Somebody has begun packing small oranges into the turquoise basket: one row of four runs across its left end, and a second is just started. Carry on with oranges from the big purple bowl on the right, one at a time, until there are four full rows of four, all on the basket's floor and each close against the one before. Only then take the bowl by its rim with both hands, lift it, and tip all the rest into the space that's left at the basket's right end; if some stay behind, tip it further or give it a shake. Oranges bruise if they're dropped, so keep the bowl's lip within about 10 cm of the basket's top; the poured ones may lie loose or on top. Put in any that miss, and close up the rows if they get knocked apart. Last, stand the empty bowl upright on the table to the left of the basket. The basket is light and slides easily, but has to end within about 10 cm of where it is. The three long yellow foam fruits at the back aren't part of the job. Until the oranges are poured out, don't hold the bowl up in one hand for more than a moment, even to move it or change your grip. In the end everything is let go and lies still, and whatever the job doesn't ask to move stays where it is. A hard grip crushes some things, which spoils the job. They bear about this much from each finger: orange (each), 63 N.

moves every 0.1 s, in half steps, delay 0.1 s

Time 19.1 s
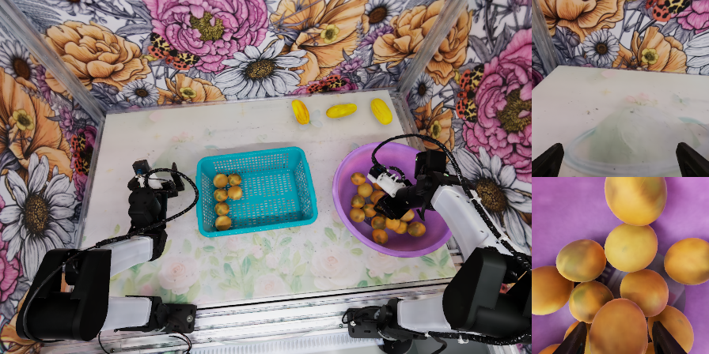C565 R582693320481596521577501564051 L414678342479523595597499522093

R500498500500500500492
R500498500500500500492
R504472494500500500492
R509446491500500500492
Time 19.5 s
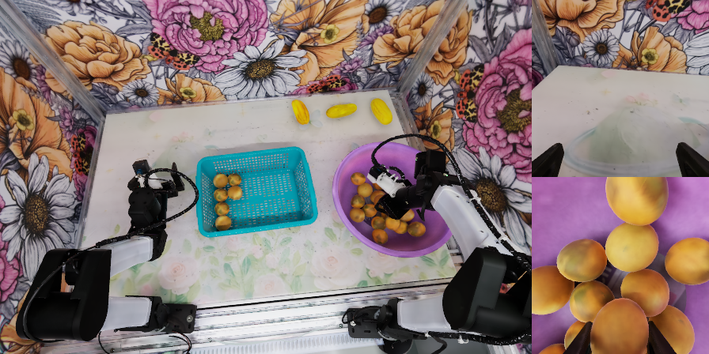C565 R581693320481596521577502564043 L414678342479523595597499522093

R501396490500498500492
R491350491504496498492
R458324495506492498495
R425324487504490500495
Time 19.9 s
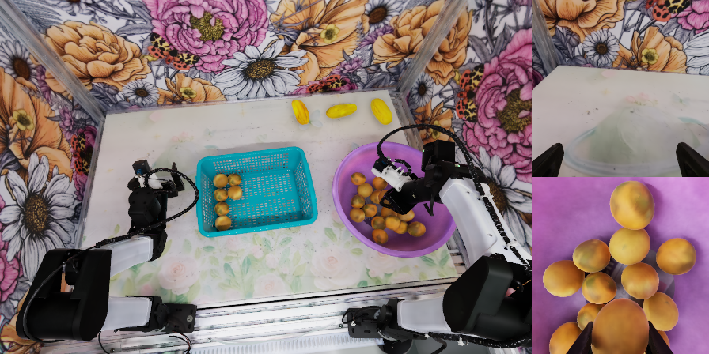C565 R581676321482596521576500565041 L414678342479523595597499522093

R373374477498488502506
R348422471492490501500
R336466472492496501500
R339482484496500502500
